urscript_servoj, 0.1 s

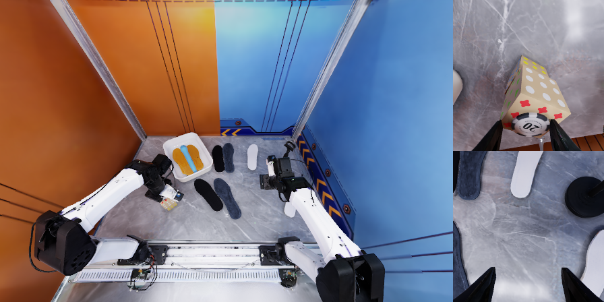R joints 7 66 49 -39 1 1, 294 -269 152, 56 5 -83, 10 -100 0, 68. L joints -18 82 63 -70 -6 91, 229 246 124, 5 10 -99, -95 33 -2, 52. Camera -61 -64 788, 65 0 -76, 0 -100 -1
servoj([0.1238, 1.1536, 0.8513, -0.6883, 0.0097, 0.0188]) # right
rq_move(66) # right
servoj([-0.3210, 1.4271, 1.1016, -1.2284, -0.1098, 1.5939]) # left
rq_move(110) # left

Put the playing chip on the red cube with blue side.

rq_move(65) # right
servoj([-0.3014, 1.4228, 1.1467, -1.2882, -0.1070, 1.6184]) # left
rq_move(111) # left
